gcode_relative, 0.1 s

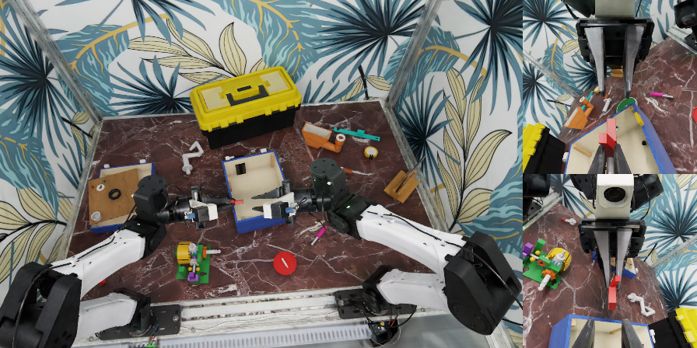R 211 -16 219, 15 96 -25, 79 4 61, 25. L 227 55 203, 15 -98 -13, -80 -4 -60, 9. Camera -139 -7 882, 55 -3 -84, -8 -100 -1

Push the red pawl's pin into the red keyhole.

T1 G91 G1 X0.7 Y3.3 Z-1.6 A0.0 B0.2 C0.0 S24.1
T2 G91 G1 X0.0 Y0.0 Z0.0 A0.0 B0.0 C0.0 S0.0
